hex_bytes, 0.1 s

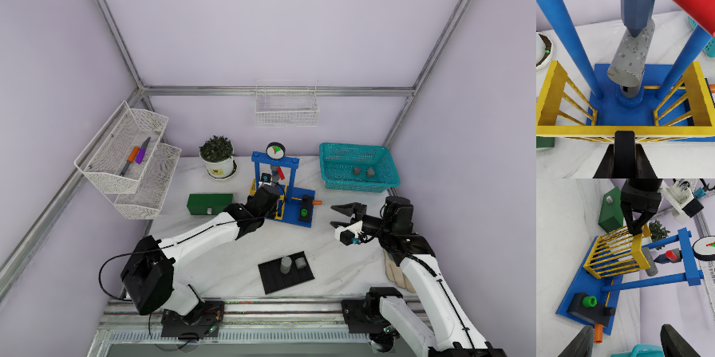R 223 636 362, -79 35 50, -5 -86 52, 56. L -6 686 456, 16 63 76, 98 0 -21, 14. Camera 869, 0 77 63, 100 0 0

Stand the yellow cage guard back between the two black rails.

80080080080080080062B8008008008088037F2FFF
